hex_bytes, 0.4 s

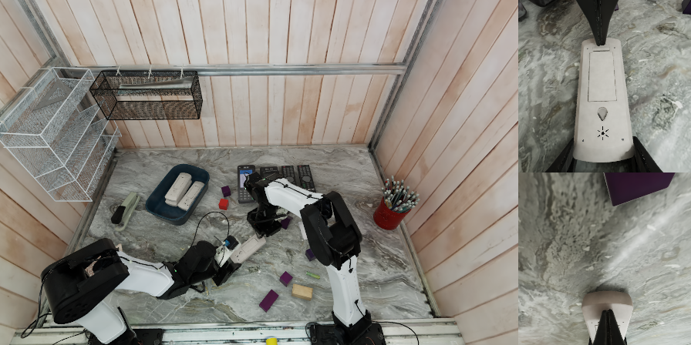R -4 859 442, -16 98 -13, 64 0 -77, 0. L -92 878 365, 60 63 49, 63 0 -78, 49. Camera 891, -1 77 64, 100 1 0

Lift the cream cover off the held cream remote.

7FF803801800800800FFF8008008008008008008D0
